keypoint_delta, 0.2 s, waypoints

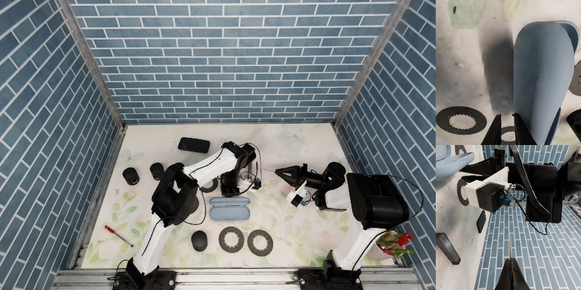R 227 726 467, -96 0 29, 0 -100 -2, 2. L 37 820 426, -6 100 -6, 0 -6 -100, 16. Camera 889, 0 77 64, 100 0 0

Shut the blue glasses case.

R500505503500499497500508498 L503491473512502507510498516
